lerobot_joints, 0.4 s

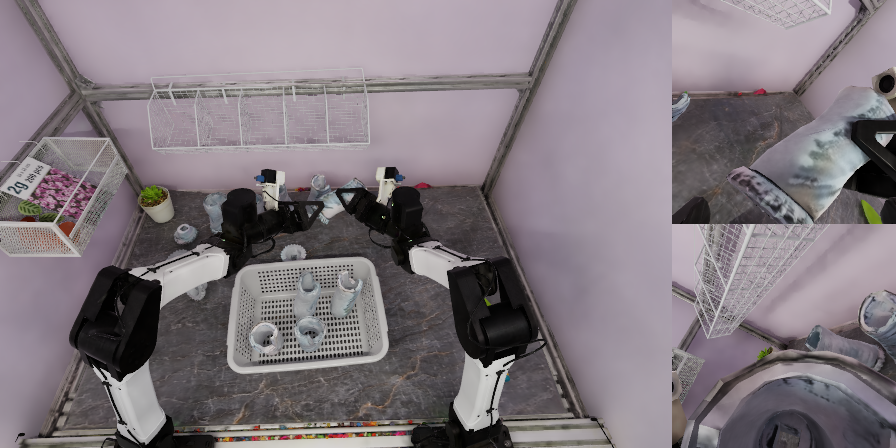R joints 15 107 65 35 -31 54, 499 -88 237, 70 70 -10, 32 -44 -84, 56. L joints -24 108 72 25 27 -31, 476 6 235, 61 -77 -18, -57 -58 59, 89. Camera -116 -50 876, 64 -1 -77, -3 -100 -1
{"right_j1.pos": 14.8, "right_j2.pos": 106.9, "right_j3.pos": 65.4, "right_j4.pos": 35.2, "right_j5.pos": -30.6, "right_j6.pos": 54.1, "right_grip.pos": 63, "left_j1.pos": -24.3, "left_j2.pos": 108.3, "left_j3.pos": 71.7, "left_j4.pos": 24.8, "left_j5.pos": 26.7, "left_j6.pos": -30.9, "left_grip.pos": 100}

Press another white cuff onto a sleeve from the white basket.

{"right_j1.pos": 12.3, "right_j2.pos": 114.7, "right_j3.pos": 72.6, "right_j4.pos": 28.3, "right_j5.pos": -24.4, "right_j6.pos": 28.9, "right_grip.pos": 17, "left_j1.pos": -23.9, "left_j2.pos": 110.3, "left_j3.pos": 83.4, "left_j4.pos": 1.6, "left_j5.pos": 17.2, "left_j6.pos": -9.9, "left_grip.pos": 100}
